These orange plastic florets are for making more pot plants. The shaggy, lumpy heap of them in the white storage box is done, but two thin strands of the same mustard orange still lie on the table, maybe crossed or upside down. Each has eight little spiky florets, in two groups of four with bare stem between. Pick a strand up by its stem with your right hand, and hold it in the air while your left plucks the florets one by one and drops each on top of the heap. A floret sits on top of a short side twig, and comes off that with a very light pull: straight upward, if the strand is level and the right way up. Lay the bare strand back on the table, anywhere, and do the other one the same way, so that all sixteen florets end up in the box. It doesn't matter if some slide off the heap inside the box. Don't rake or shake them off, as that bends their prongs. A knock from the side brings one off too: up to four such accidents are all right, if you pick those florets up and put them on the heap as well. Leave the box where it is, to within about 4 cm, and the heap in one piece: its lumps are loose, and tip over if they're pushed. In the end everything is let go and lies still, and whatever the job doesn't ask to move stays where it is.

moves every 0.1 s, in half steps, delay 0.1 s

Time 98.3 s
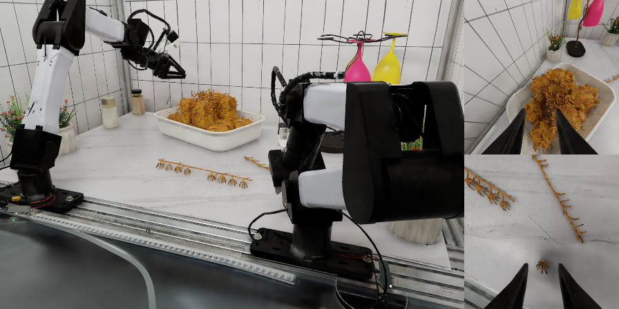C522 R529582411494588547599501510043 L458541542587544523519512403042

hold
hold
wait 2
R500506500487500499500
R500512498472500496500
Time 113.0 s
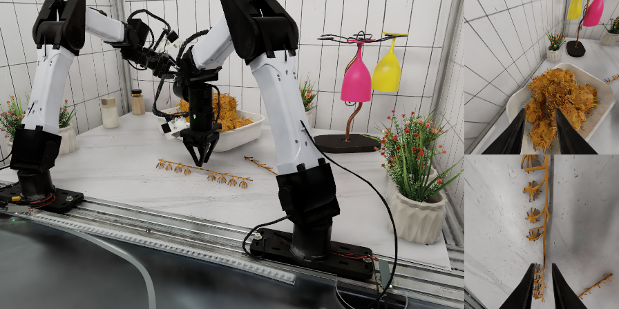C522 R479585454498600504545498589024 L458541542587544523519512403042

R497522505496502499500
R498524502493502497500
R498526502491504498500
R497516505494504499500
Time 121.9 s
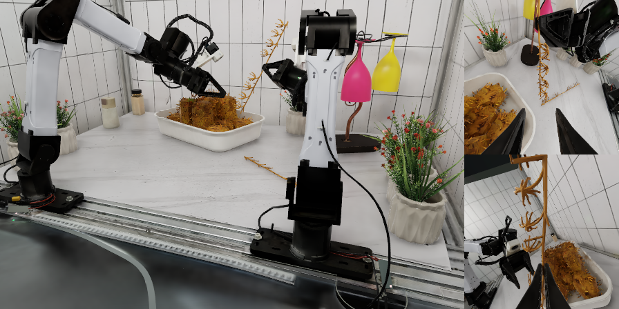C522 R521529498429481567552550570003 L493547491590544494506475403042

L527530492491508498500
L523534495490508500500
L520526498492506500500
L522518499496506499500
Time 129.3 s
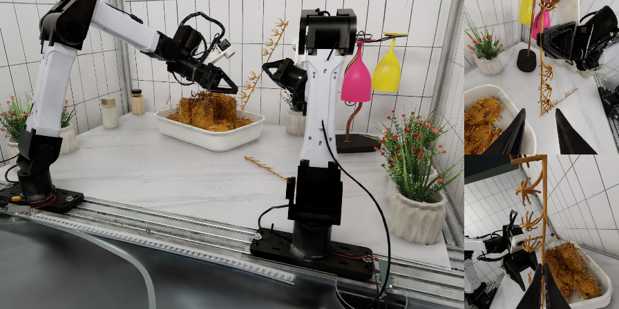C522 R521528498429480567552549570003 L501545493590541488501471404041

L506506482
L512510481497504503500
L517512484497504503500
L518514488497504503500
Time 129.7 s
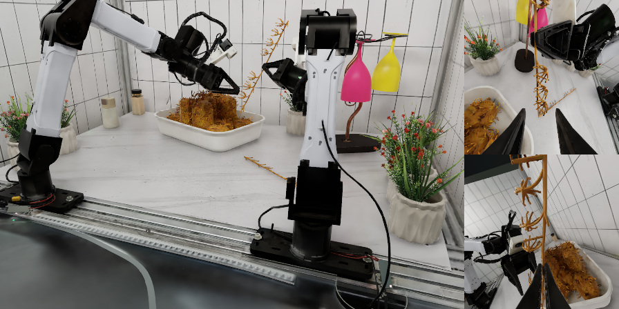C522 R521528498429480567552549570003 L503545491590541487499471404041

L513514493
L510514498
L512512497498502502500
L516514497
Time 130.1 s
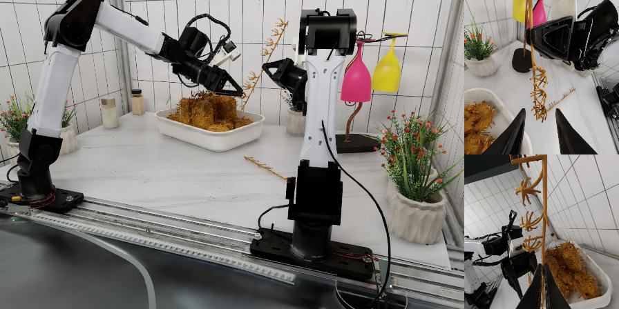C522 R521528498429480567552549570003 L505546491590541485498471404041

L514514497
L509514496
L504508499
L502504500
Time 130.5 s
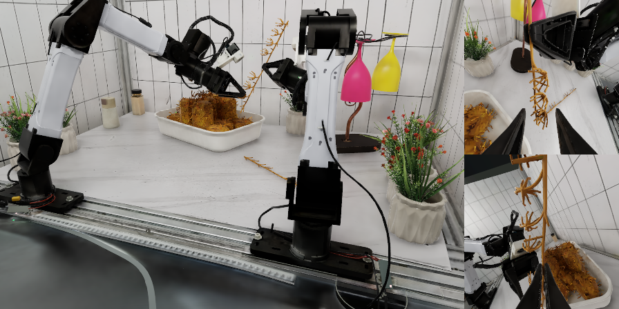C522 R521528498429480567552549570003 L507547490590542484497470405041

L502504500
L502504500
L502504500
L500504500
L500504502
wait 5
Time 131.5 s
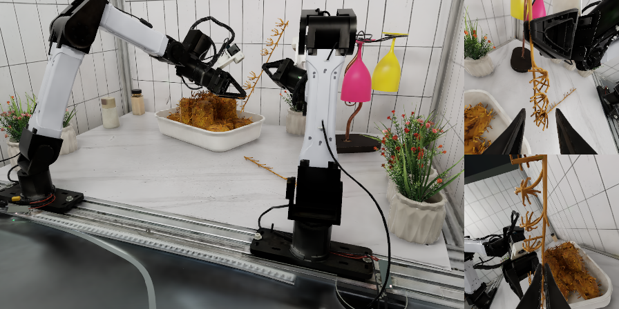C522 R521528498429480567552549570003 L507548490589542484497470405041

L500502500498502500460
L500504500498502500460
L498504500498500500481
L497504503498500502481
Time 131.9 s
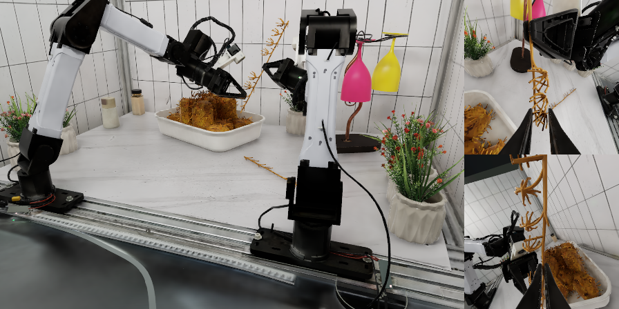C522 R522528498429480567553549570003 L507548490589542484497470405020

L490502508498498502481
L484500512
L478498519500494500490
L474496520500494500490
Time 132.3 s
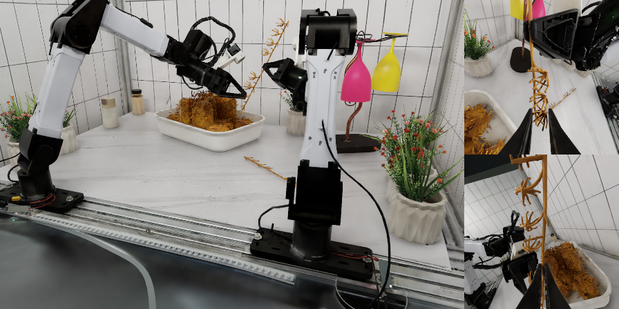C522 R522528498429480567552549570003 L507548490589542483497470405020

L470496521500492500490
L468496523500492500490
L459496548502488502490
L455494565506486501490
L452494580508484500490
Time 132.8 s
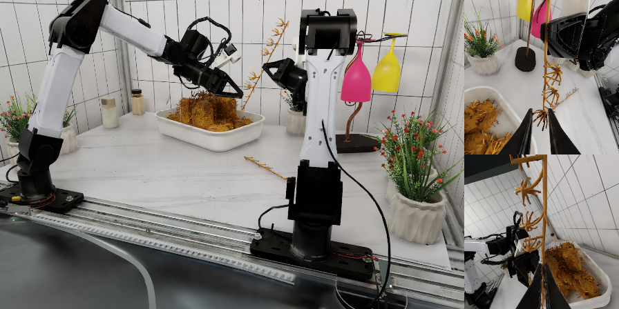C522 R522528498429480567552549570003 L504548495590542487500469405020

L452494588510484500490
L456500587511484502490
L457508585509486504490
L457510585509486504490
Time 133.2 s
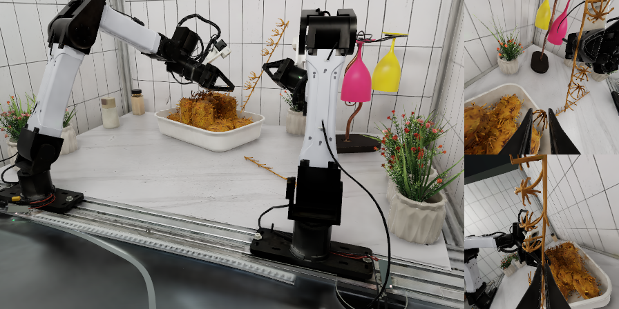C522 R522528498429480567552549570003 L498546509591541497509474404020

L455508585509486504490
L453508586511486504490
L453508584511488504490
L453510584509488502490
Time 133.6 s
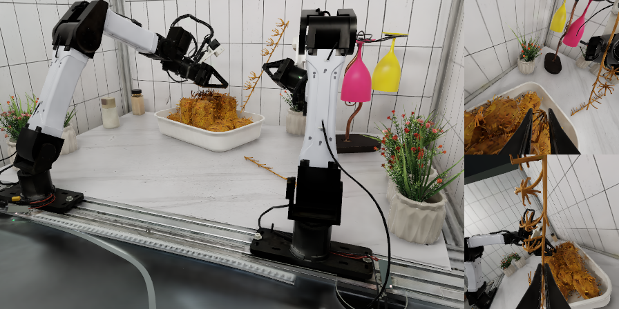C522 R522528498429480567552549570003 L493546523591541507516479404020

L453510584506486501490
L453510584506486501490
L453510584506486499490
L462506570506490499490
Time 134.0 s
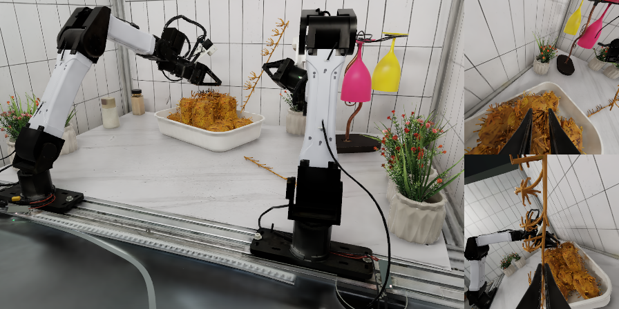C522 R522528498429480567552549570003 L487547536590540515523483404020

L466506552504492499490
L480502529502496502523
L486498513502498502523
L502494479496502501519
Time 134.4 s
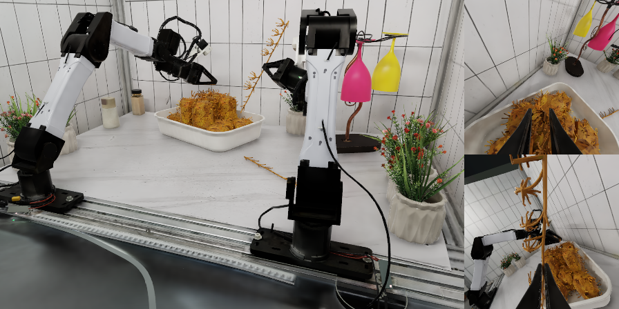C522 R522528498429480567552549570003 L483547544590539520528485405032

L512496450492506502500
L517492429488508503500
L524478411486510503500
L531452405490512500500
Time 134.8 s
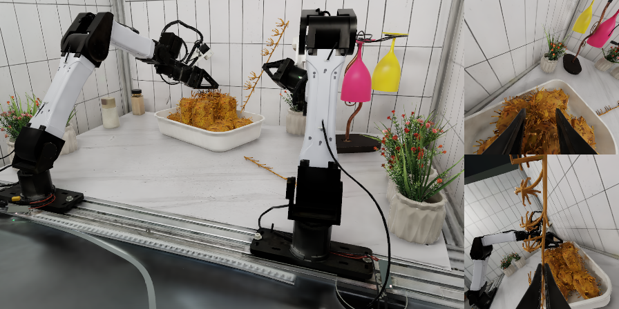C522 R522528498429480567552549570003 L485551540590541516526481405041

L528448402489512498500
L524458405489512498500
L518466406488512501500
L519468408488512501500
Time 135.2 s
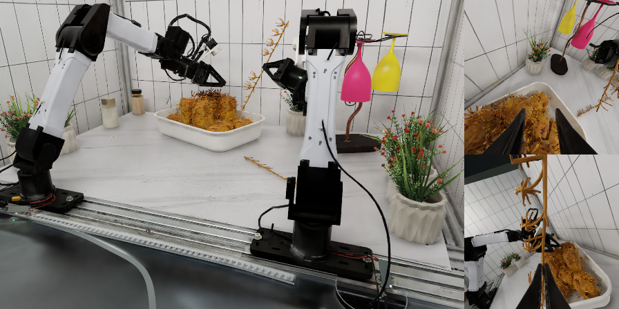C522 R522528498429480567552549570003 L491546526590542509520477405041

L520466406486512501500
L520464404488514501500
L520464404489514498500
L520466402494516499500
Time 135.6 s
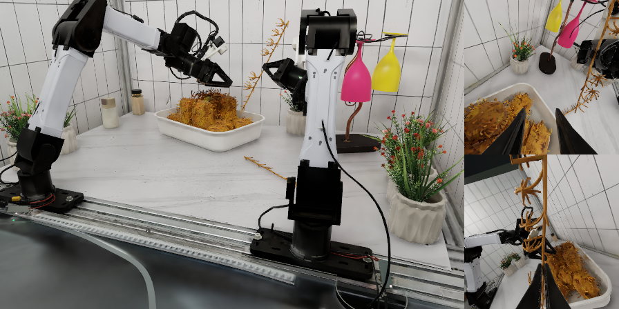C522 R522528498429480567552549570003 L496544516590543502515473405041

L518468402496518499500
L518466404498518498500
L513466411499516496500
L507470427498514498500
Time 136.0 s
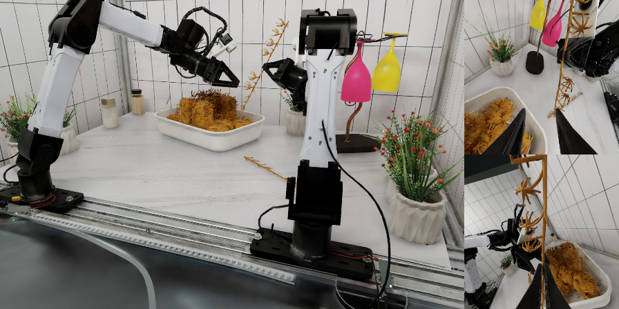C522 R522528498429480567552549570003 L503541501590543492506471404041

L502476453500510498500
L498480472500506498500
L500486480498506498500
L506488480498506498500
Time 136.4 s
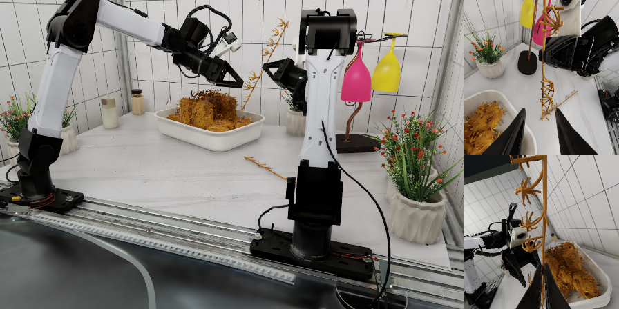C522 R522528498429480567552549570003 L505541495590543489502471404041

L514492481498508498500
L517494482498508498500
L517502486498508498500
L510510488496506501500
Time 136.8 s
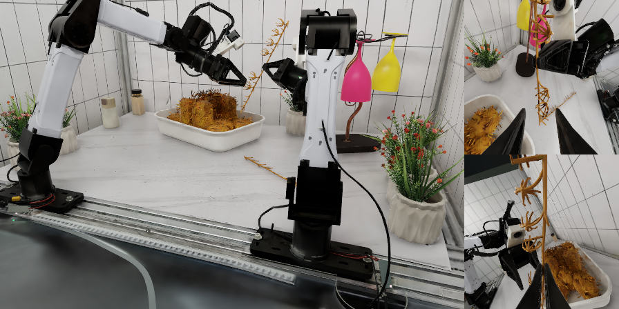C522 R522528498429480567552549570003 L508539494590542487499472404041

L508512490496506501500
L510506492496506501500
L515504493498506498500
L512504491498506498500
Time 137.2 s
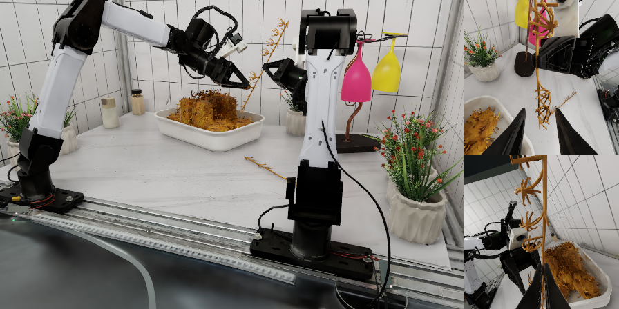C522 R522528498429480567552549570003 L509541494589543486499471404041

L506506489496504501500
L502502491
L501498494
L501496494
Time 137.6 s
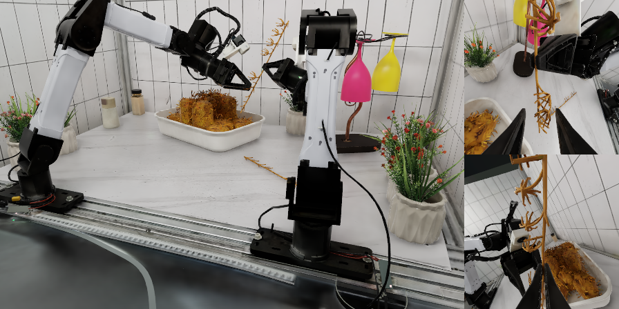C522 R522528498429480567552549570003 L511542493589543485498471404041

L501498494
L499498494
L499500494
L499500494
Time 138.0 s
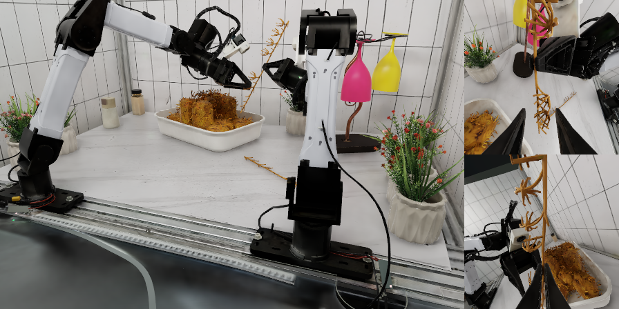C522 R522528498429480567552549570003 L511542493589543485498471404041

hold
hold
hold
hold
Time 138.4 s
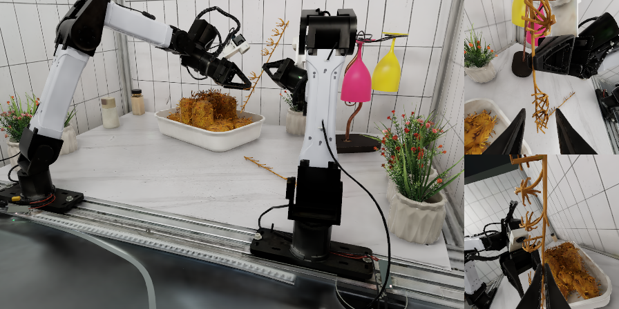C522 R522528498429480567552549570003 L511542492589543484497470405041

hold
L500500500500500500460
L502502500500502500460
L500502500500500500481
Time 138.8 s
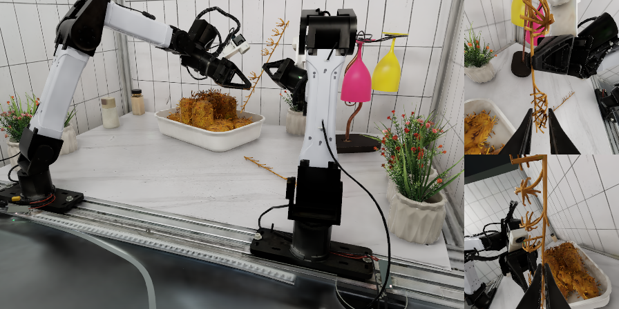C522 R522528498429480567552549570003 L511542492589543483497470405020

L498502502500500500481
L493500508500498500481
L488498513
L480496519500494500490
L474494522502494500490
L474494520502494500490
L472494522502492500490
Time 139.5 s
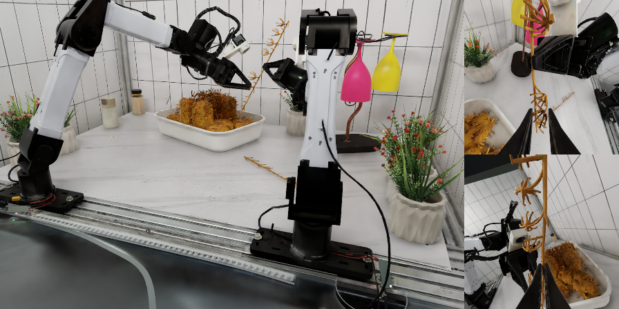C522 R522528498429480567552549570003 L511542492589543483497469405020

L461498545502486500490
L452502564502482502490
L448504579505480503490
L449506585505480503490
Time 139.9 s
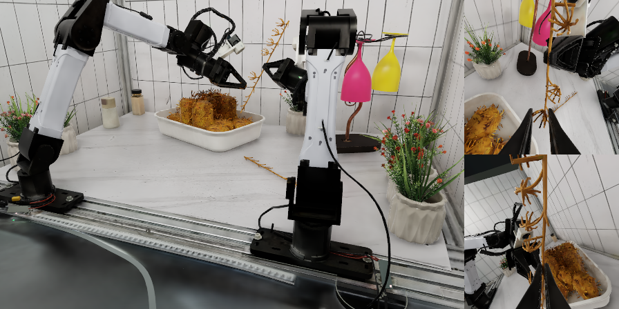C522 R522528498429480567552549570003 L507542497589543486500469405020

L451510586505480505490
L456514587507480505490
L456522587506480507490
L454524588506480507490
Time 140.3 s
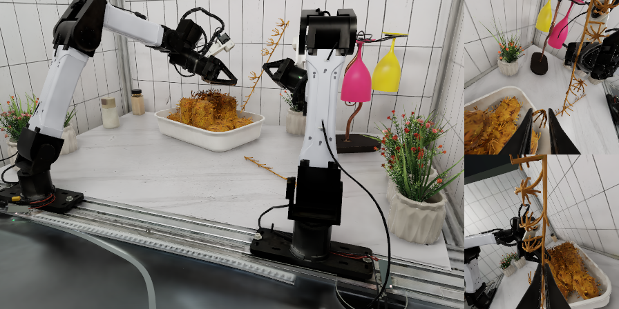C522 R522528498429480567552549570003 L501542509590543495509470405020

L452522590508480507490
L450522591508480507490
L450520591507482505490
L452522590507482505490
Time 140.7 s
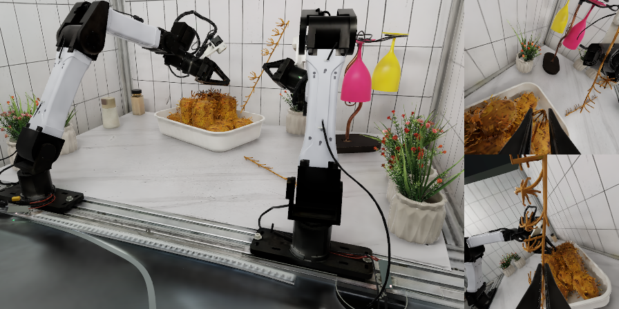C522 R522528498429480567552549570003 L495544521590544503517471406020

L452522588505482505490
L451522586505482503490
L457518573505484503490
L464514559507486503490
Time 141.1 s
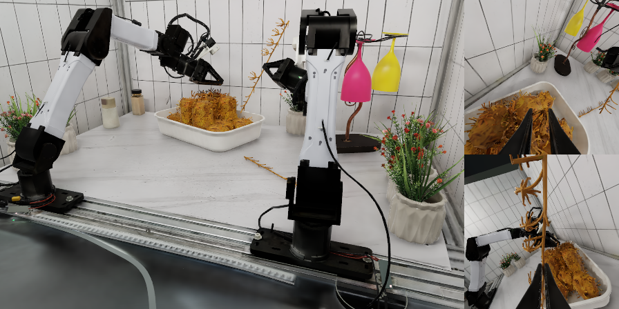C522 R522528498429480567552549570003 L488546535589544511525472407020

L474508538505490503523
L483502524505494503523
L499494496503498503519
L510490471500502502500
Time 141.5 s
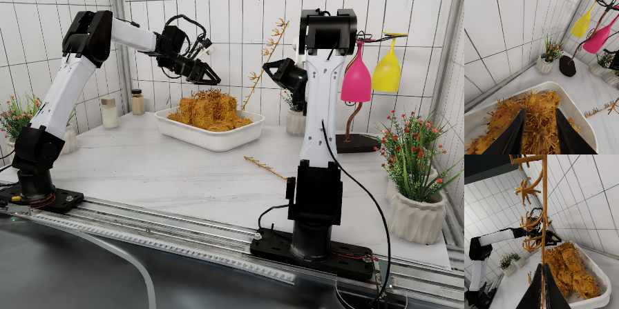C522 R522528498429480567552549570003 L486547539589544514528473408041

L520484449498506502500
L524476433497508503500
L530456422498510500500
L528440420502510498500
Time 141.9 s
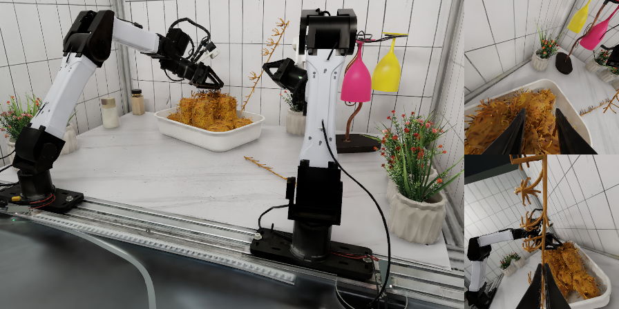C522 R522528498429480567552549570003 L490549533588546509525470408041

L522440424502510498500
L520448424500510498500
L520456424498512498500
L522460422496512499500
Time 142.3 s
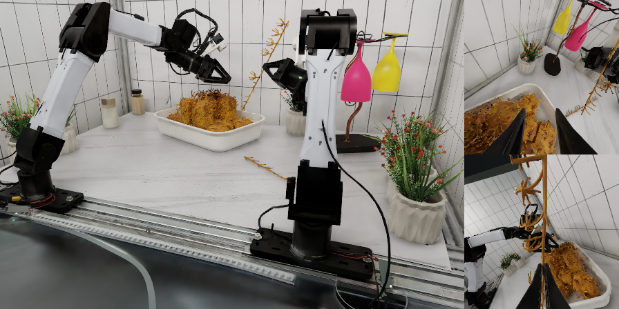C522 R522528498429480567552549570003 L495543523589545504519470406041

L521458420497514497500
L521456418497514497500
L521454418501514496500
L523452417503514495500
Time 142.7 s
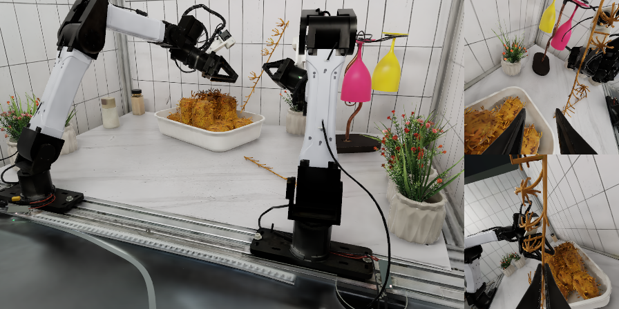C522 R522528498429480567552549570003 L502539510589544495510468406041

L521454418503514495500
L517456427505512495500
L508462443503510497500
L503472465503506497500
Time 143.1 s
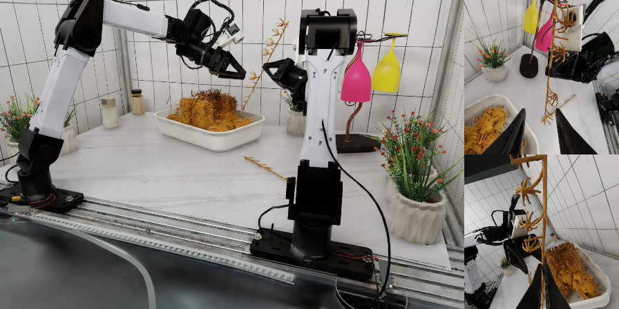C522 R522528498429480567552549570003 L507535498589543487502469405041

L500482482
L504486489
L508488490503502497500
L514490491
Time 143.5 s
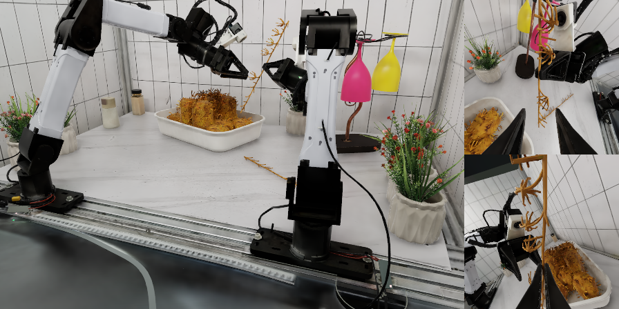C522 R522528498429480567552549570003 L509534495589543485500468405041

L517494494503504497500
L520496498
L515502503
L513510503
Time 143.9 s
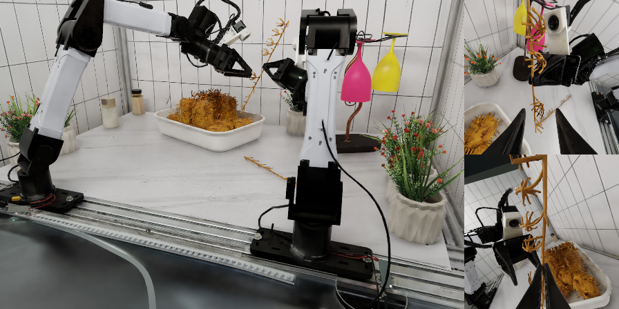C522 R522528498429480567552549570003 L511533494589542484497469405041

L513510505
L517508504502502500500
L517506504
L511504504
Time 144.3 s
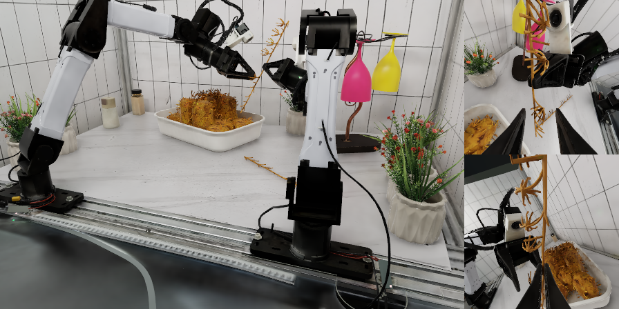C522 R522528498429480567552549570003 L513534494589542483496469405041

L505504503
L500504502
L501502504
L501504504
L501504504
L500504502
hold
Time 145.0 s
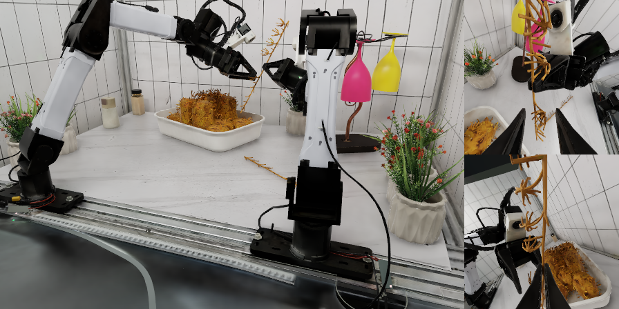C522 R522528498429480567552549570003 L514535494589542482496469405041

hold
hold
L500504502500500500460
L501506504500500500460
L499506504500498500481
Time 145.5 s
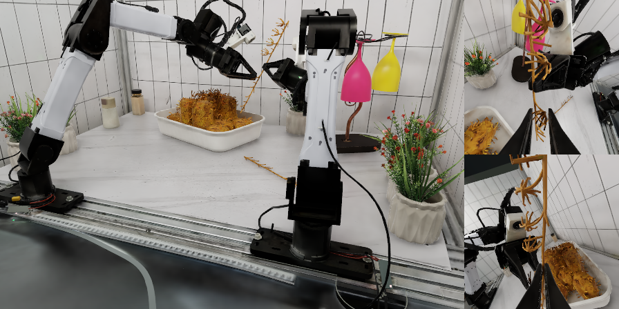C522 R522528498429480567552549570003 L514535494589542482496469405020

L497504505500498500481
L492504510500498500481
L487502515500496500490
L480500521500494500490
L476498522500494500490
L474496522500492500490
L471496525500492500490
L459504548500486502490
L451510566503482503490
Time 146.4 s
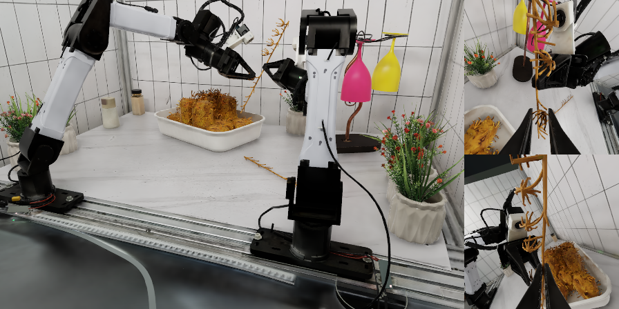C522 R522528498429481567552549569003 L513535496589542483497469405020

L447514577503480503490
L448520581503480505490
L452526580501480506490
L454532580501480506490
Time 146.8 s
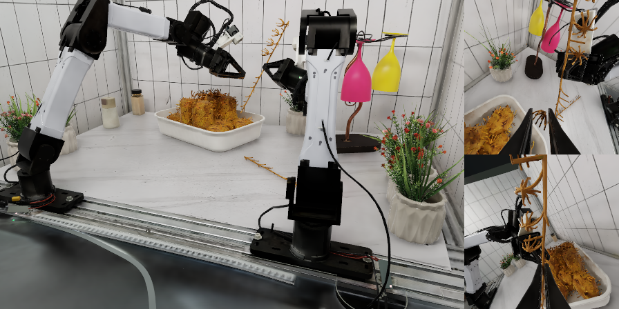C522 R522528498429481567552549569003 L506537507590543492506470405020

R490522494496494499497 L454530582501480506490
R483544487491488498497 L455524584505480505490
R475566481487484497497 L455516585507480503490
R471582478483480496497 L455516585507482503490
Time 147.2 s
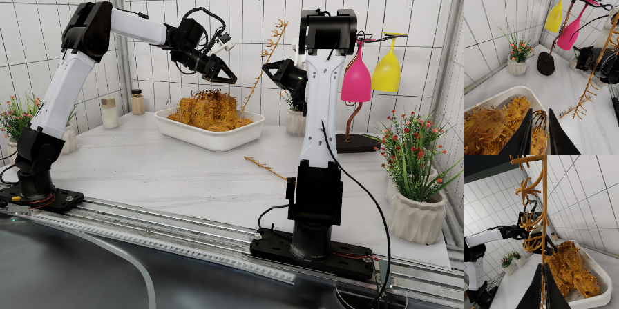C522 R521529497428481567552549570003 L500542516589545498514469406020

R466590477481478496497 L455518585504482501490
R464586475480478494497 L455518585504482501490
R464584475482478494497 L453520584502482502490
R463584473482478494497 L453518584504482501490
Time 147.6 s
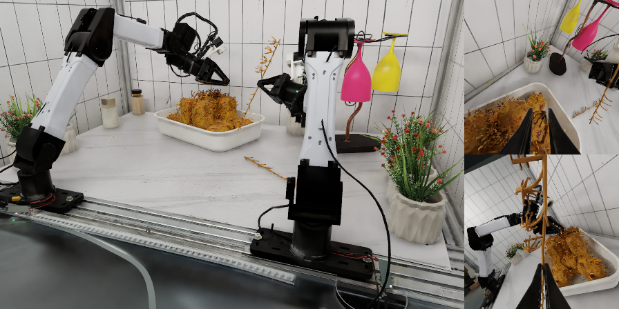C522 R517541494421488561546555570003 L493546530588546507523471407020

R473566481487484495497 L460510570504486499490
R483548487489488496497 L465504557504488499490
R490528494493492497497 L477496536504492499523
R493522495496496499497 L488490521504496499523
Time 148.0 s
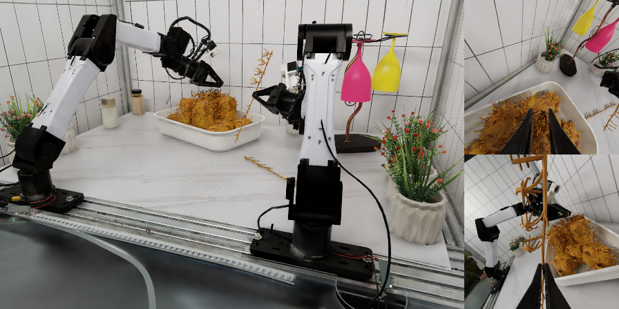C522 R514547491417492556542558570003 L488549540588546513529471409021

R493522497 L499484486498496498519
R496522499 L507482456491494498500
R496520499 L511478430487494495500
R496514499 L519452416490494490500
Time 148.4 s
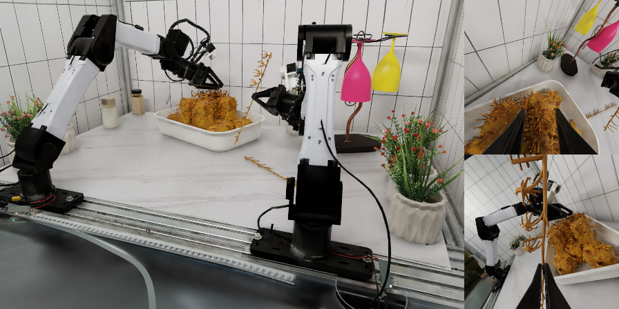C522 R514549491417493555541558570003 L488551538587547513530469410041

R498506498 L525440409489494488500
L526440412491494488500
L521440420493492485500
L518438424492492483500
